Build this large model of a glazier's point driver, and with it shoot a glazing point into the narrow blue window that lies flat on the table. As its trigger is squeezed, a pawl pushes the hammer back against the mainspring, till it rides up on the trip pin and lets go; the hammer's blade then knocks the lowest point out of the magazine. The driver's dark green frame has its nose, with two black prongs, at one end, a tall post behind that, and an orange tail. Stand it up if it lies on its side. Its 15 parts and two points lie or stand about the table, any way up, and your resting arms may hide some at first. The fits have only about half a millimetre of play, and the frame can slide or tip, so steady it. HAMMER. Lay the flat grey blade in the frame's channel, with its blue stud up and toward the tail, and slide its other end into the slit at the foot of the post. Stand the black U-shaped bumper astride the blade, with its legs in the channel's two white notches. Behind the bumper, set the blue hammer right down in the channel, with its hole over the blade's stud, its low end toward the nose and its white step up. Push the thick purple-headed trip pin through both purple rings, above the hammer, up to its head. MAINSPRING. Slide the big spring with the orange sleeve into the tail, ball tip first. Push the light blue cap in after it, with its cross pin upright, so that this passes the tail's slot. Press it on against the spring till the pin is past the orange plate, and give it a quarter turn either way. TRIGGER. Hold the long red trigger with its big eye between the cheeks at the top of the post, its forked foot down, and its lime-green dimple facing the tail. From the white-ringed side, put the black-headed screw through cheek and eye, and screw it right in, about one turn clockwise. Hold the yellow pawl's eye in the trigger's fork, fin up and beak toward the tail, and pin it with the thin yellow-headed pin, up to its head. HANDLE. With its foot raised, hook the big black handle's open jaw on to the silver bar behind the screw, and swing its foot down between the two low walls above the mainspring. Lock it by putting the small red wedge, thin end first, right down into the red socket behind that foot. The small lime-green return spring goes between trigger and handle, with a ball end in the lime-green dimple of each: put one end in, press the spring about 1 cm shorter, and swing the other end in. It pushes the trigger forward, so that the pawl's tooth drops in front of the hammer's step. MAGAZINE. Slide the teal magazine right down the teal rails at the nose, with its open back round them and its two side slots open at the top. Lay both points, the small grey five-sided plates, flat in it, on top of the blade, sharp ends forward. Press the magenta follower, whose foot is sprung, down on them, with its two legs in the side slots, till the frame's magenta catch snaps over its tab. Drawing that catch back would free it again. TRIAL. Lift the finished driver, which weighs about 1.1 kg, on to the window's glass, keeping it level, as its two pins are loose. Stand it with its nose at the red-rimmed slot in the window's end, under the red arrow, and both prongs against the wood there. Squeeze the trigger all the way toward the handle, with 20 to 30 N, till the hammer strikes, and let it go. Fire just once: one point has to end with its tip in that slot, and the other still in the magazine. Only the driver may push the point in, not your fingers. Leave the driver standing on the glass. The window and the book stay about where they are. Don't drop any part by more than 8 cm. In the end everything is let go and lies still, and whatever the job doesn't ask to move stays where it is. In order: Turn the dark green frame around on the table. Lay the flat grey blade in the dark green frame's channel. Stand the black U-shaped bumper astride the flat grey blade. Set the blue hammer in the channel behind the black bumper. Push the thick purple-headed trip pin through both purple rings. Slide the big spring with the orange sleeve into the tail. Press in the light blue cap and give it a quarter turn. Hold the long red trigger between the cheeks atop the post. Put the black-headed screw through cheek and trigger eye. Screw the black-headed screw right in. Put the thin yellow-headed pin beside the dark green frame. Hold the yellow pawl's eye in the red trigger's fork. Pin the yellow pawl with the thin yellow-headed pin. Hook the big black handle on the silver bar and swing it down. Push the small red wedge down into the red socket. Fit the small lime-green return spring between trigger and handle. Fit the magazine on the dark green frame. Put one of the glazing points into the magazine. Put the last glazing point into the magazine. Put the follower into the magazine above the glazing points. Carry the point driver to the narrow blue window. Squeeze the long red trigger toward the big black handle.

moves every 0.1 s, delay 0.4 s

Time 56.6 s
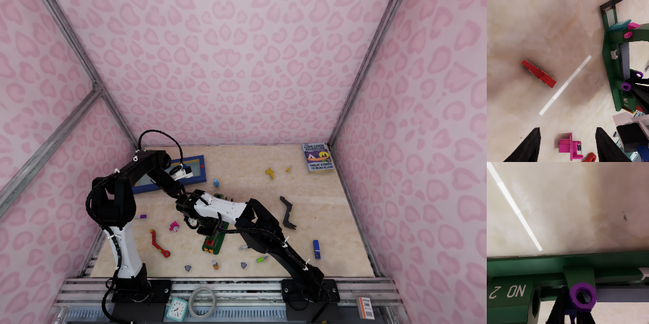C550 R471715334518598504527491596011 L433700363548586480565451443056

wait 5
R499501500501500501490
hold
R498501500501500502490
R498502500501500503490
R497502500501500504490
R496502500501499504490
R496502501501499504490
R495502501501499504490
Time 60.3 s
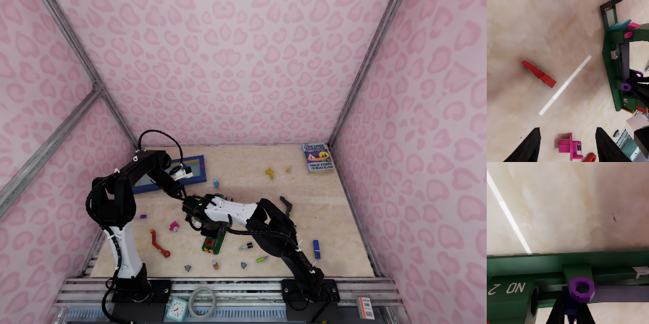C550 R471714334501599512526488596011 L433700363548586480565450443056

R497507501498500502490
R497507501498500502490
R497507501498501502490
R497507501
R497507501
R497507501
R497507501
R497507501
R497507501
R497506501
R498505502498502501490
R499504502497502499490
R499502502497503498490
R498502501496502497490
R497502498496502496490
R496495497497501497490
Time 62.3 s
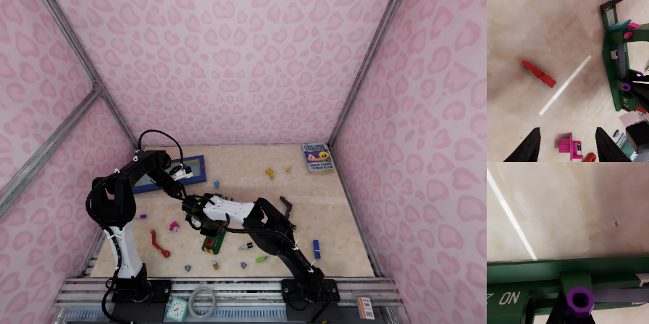C550 R470716335504599510527489596011 L433700363548586480565450443056

R498496497
R498496497
R498496498
R499497499
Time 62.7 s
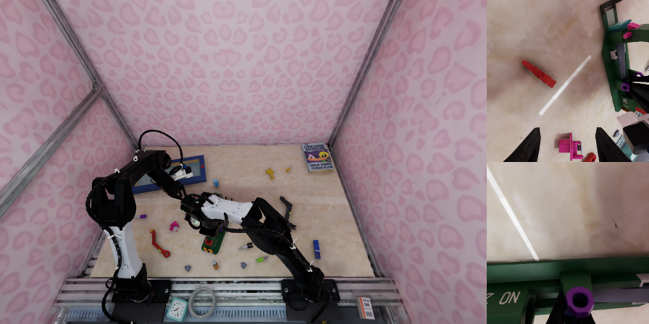C550 R470716335505599509527490596011 L433700363548586480565450443056

R499497499
R499497499
R499497499
R500497499
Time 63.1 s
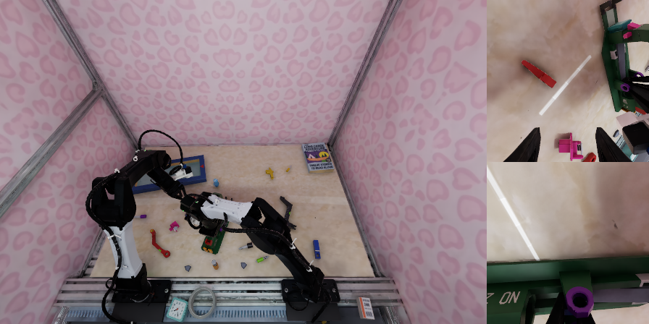C550 R470716335506599509528490596011 L433700363548586480565450443056

R500497499
R500497499
R500497499
R500497500
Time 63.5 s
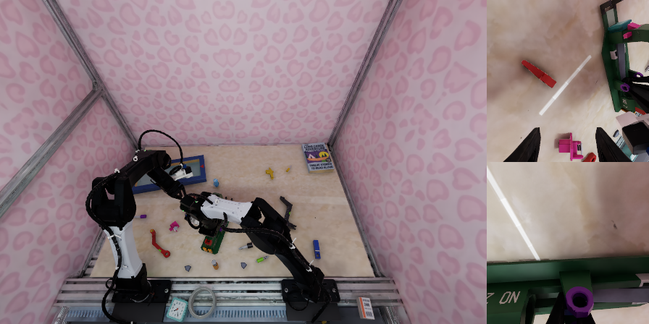C550 R470716335506599509528490595011 L433700363548586480565450443056

R500497500
R500497500
R500498500
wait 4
R500499499500500501490
R499500498500500503490
R499501498500500504490
R498502497501500505490
R498502497501500504490
R498502498500500503490
R498501498
R498501498
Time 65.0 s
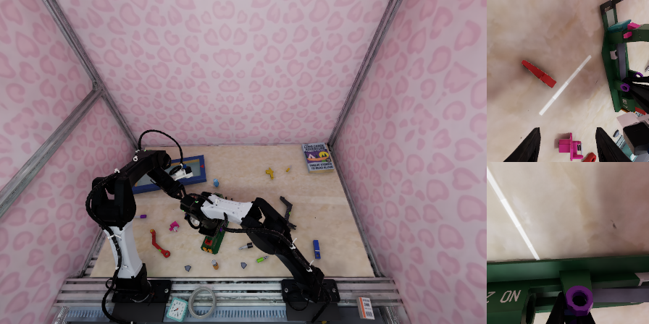C550 R470716335505599509529490595011 L433700363548586480565450443056

R498501498
R498501498
R499501497
R499501497
R499501498
R499500498
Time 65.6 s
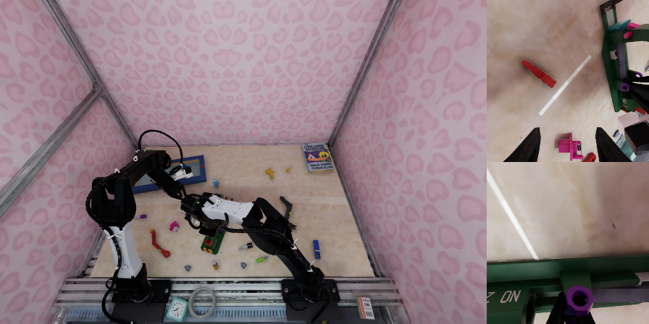C550 R470716335504599510529490595011 L433700363548586480565450443056

R499500498
hold
hold
R500500499499500500514
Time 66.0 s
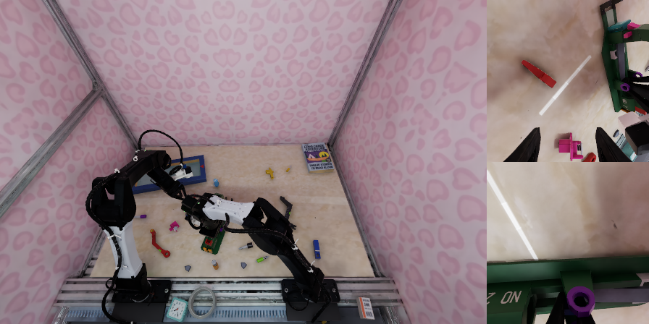C550 R470716335503599510529490595011 L433700363548586480565450443056

R500500499499500500508
R499500499500500500506
hold
R500500502
R501500502
R501500502
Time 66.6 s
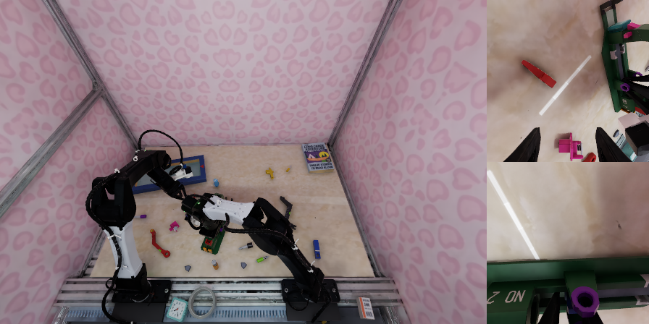C550 R470716334502600508529492595019 L433700363548586480565450443056

R501500502
R501500502
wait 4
R502499503503500499500
R503498506507500498500
R506497511511500497500
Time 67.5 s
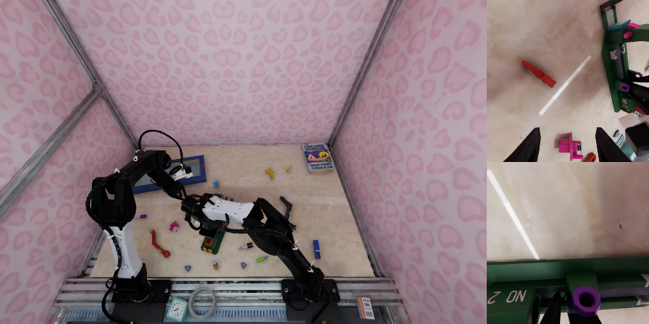C550 R470716334502600509529491595019 L433700363548586480566450443056

R506494516515501497500
R507492522515501498500
R506491524514502498500
R506493523511502498500
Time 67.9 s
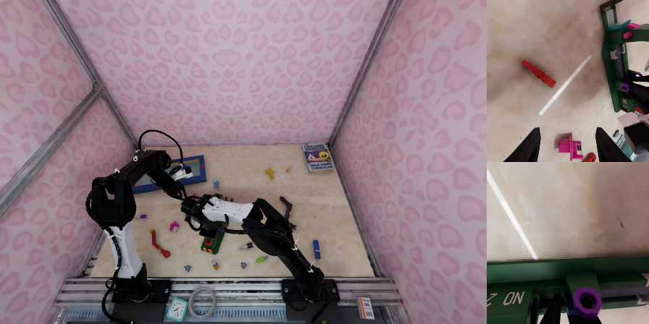C550 R471717334505599512528487595019 L433700363548586480566450443056

R506493520510501498500
R505494518509501499500
R505494517509501499500
R504494516508501499500
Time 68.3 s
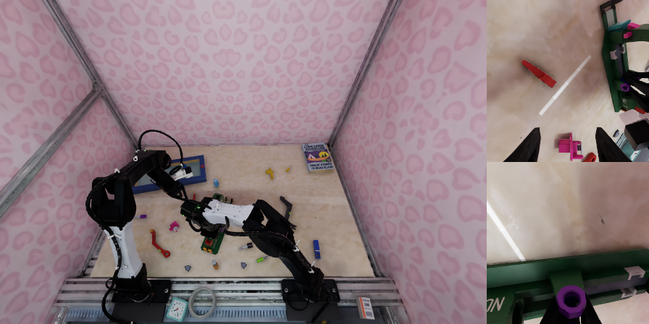C550 R472716338507597523527476593019 L433700363548586480566450443056

R504493517508501499500
R505493517507500499500
R504493514506500499500
R504494512505500499500
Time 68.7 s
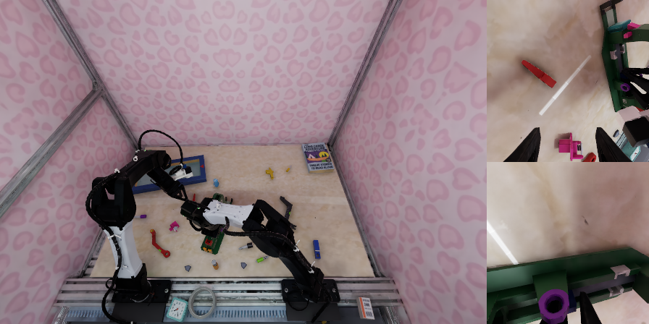C550 R473716340509595529527470591019 L433700363548586480566450443056

R503494511504500500500
R503494510503500500500
R503494509
R503494509
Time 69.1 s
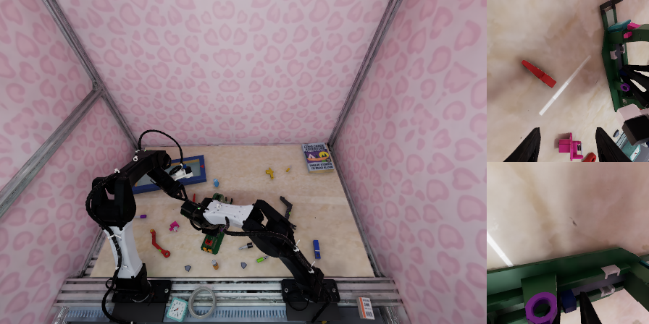C550 R473716342510594533527466590019 L433700363548586480566450443056

R502495508
R501496506
R500497502
hold
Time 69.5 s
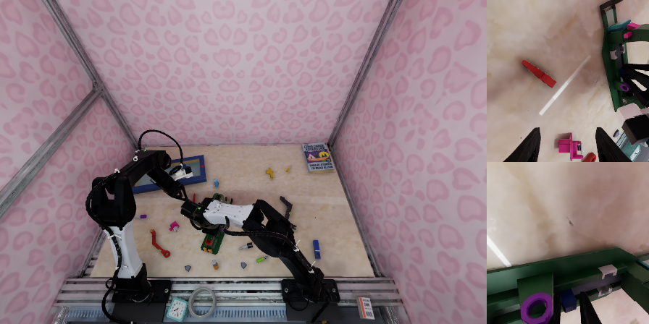C550 R473716343510594534527465590019 L433700363548586480566450443056

hold
hold
hold
hold
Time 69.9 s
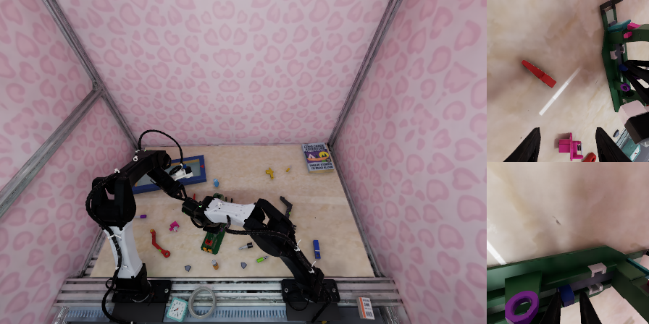C550 R474715345510593535527463589019 L433700363548586480566450443056

R498496496
R496492493
R496487492500498499500
R497484492
R496484493501496498500
R497486494501495497500
R498489495501495497500
R499491495501494496500
R499491496502494496500
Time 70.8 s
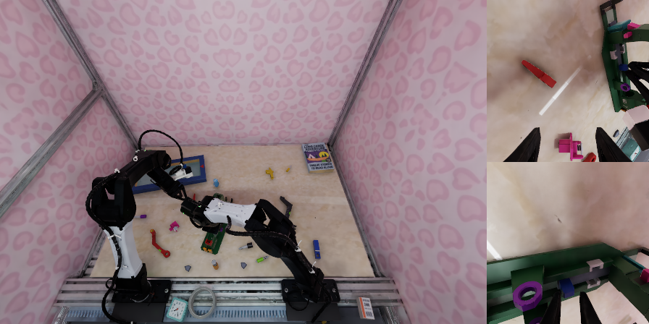C550 R473712343510593536525463589019 L433700363548586480566450443056

R498490496502493496500
R498489496502493496500
R497488497502493496500
R499489496501493497500
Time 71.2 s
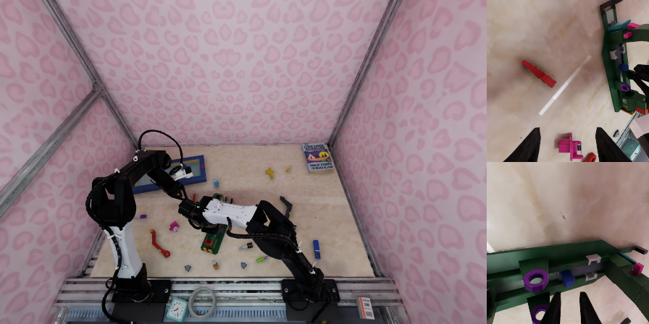C550 R473710342511592537520461590019 L433700363548586480566450443056

R501491496501493497500
R504493495500493497500
R506496493499493496500
R508501491498493495500
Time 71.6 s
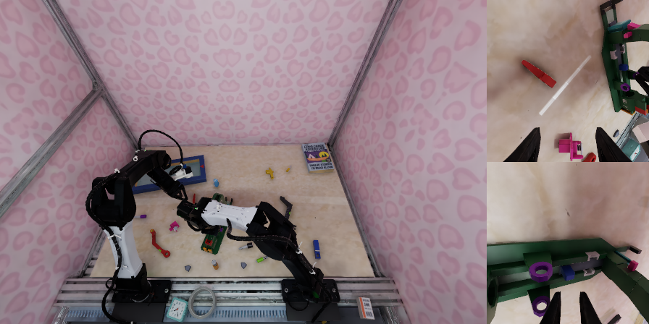C550 R473708342512591540513459590019 L433700363548586480566450443056

R509503491498492494500
R510504491498492494500
R509502490497492495500
R509501489498493496507
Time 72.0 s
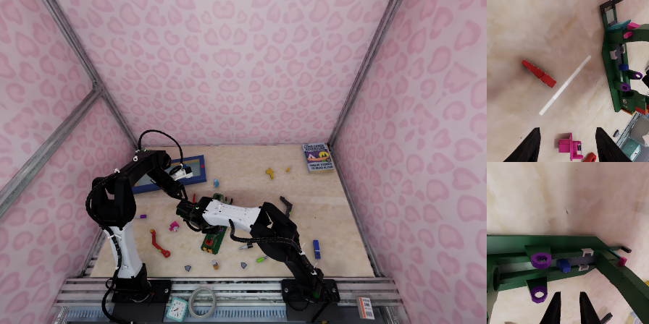C550 R474705341510591541507459591019 L433700363548586480566450443056

R509500487498493496507
R509499484497493496507
R509498483497493495500
R508499483497493495500
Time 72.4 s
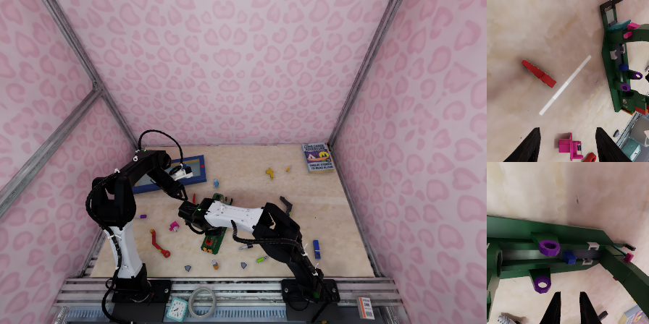C550 R476705340511591540500460592020 L433700363548586480566450443056

R507501484496494495500
R507503486495494494500
R506503487495494494500
R506503487494493494500
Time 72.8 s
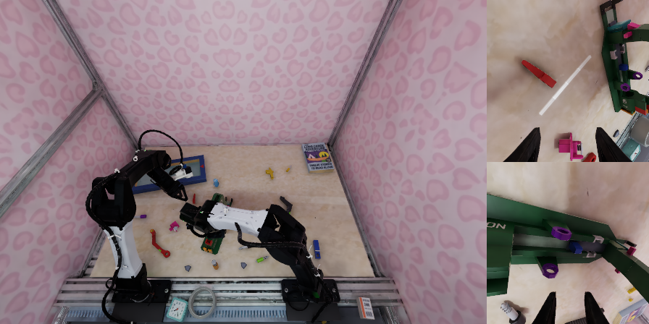C550 R478703336510591540493460591028 L433700363548586480566450443056

R504502486493493494500
R503502486493493494500
R502501486493493495500
R501500486493493495500
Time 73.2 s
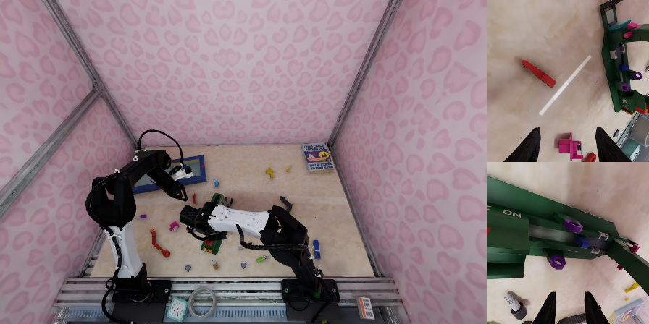C550 R479702334511591540487462592028 L433700363548586480566450443056

R500500486492493496500
R501499486492493496500
R503499486492493495500
R513498486492492495500
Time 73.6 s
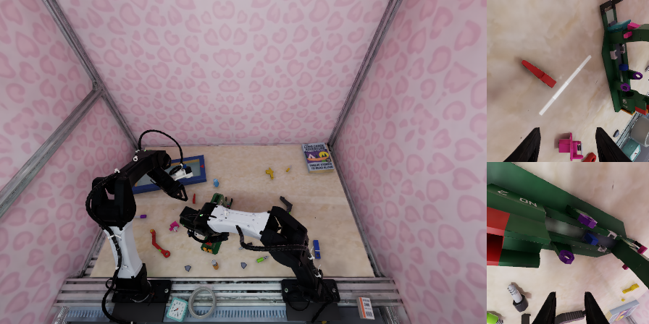C550 R481702332513592537481465592028 L433700363548586480566450443056

R523496486492491494500
R535495483492489493500
R544496481491487491500
R548498481491486490500
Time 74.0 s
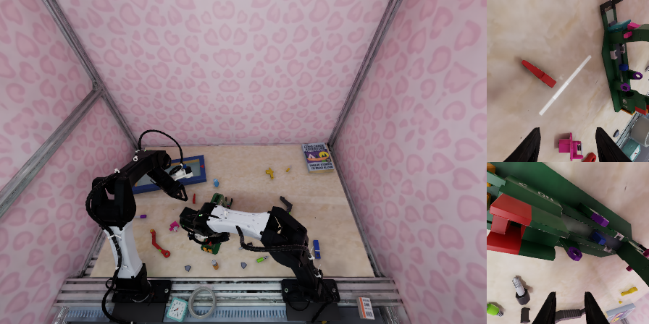C550 R482701330515593534474470592028 L433700363548586480566450443056

R535502486492489491500
R534506486491489491500
R537511484491488491500
R546514482490486490500
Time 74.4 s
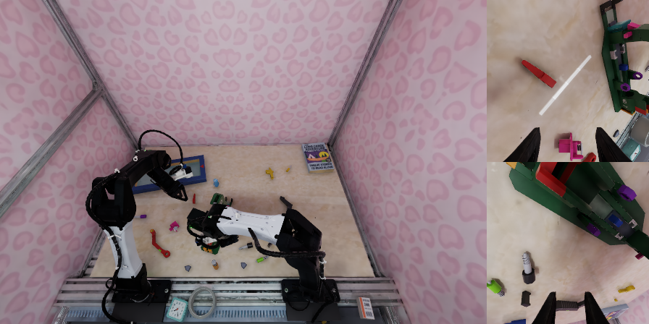C550 R493697326515593533462475589028 L433700363548586480566450443056

R534510486492489492500
R528512488492489494500
R527517488492489493500
R531520486492490492500
